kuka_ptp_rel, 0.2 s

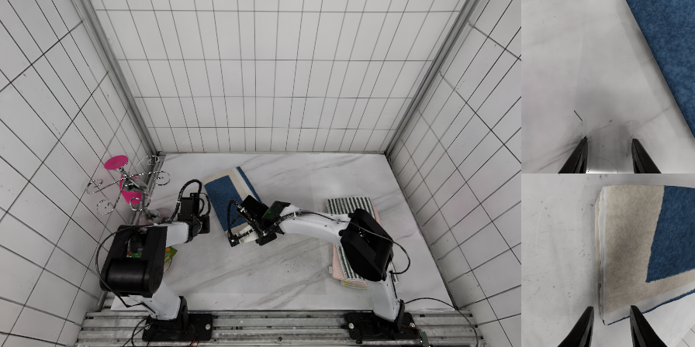R joints 56 119 89 -39 12 -63, 294 67 62, 35 17 -92, 82 42 39, 34. L joints -3 93 35 2 -4 -6, 352 295 17, 57 4 -82, 7 -100 0, 38. Camera -126 63 879, 65 -1 -76, -1 -100 0

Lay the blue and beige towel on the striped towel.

R: PTP_REL {A1 -0.27, A2 2.87, A3 -0.26, A4 3.00, A5 0.02, A6 -0.16}
R: GRIP(34.5)
L: PTP_REL {A1 -0.08, A2 0.32, A3 -0.17, A4 0.48, A5 -0.04, A6 -0.06}
L: GRIP(36.8)
